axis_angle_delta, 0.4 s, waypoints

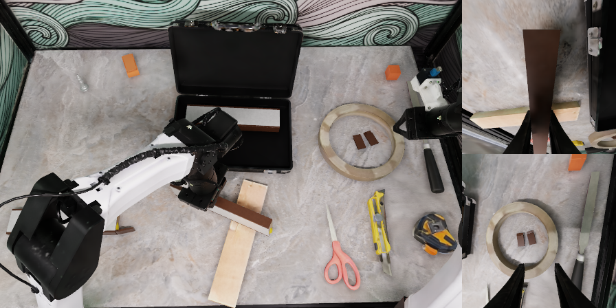R 436 -397 103, 38 21 -90, 15 -97 -17, 43. L 278 52 65, -4 -10 -99, 90 -44 1, 22. Camera -1 7 840, 45 0 -89, 0 -100 0

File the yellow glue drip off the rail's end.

right position: -2.2 -5.4 -0.8; rotation: -0.64 0.63 -0.45 14.9; gripper: 4.4
left position: 0.0 0.2 -0.3; rotation: 1.00 -0.04 0.08 0.8; gripper: 0.0
